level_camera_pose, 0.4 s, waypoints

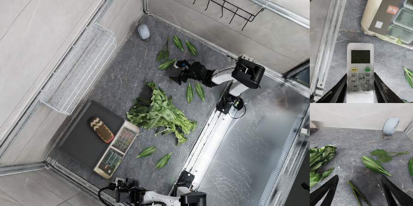R 119 1236 474, -82 46 35, 40 1 92, 96. L -148 1241 -188, -35 93 9, 23 -1 97, 54. Camera 1312, 0 98 22, 100 0 0
R530809368418546535540501592096 L463810203465593509523499597054

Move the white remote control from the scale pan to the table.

L461821202456589512526500597047
